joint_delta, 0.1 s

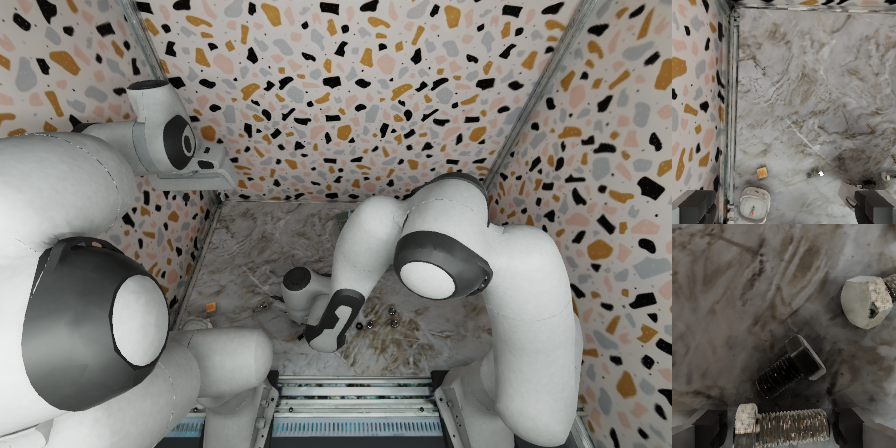R joints 55 34 8 -133 -18 166 142, 202 154 14, 0 0 -100, -31 -95 0, 60. L joints 5 -27 8 -141 4 114 54, 390 406 383, -1 0 -100, 3 -100 0, 78. Camera -131 68 894, 65 -1 -76, 0 -100 1

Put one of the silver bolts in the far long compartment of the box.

R499498500495500504500501
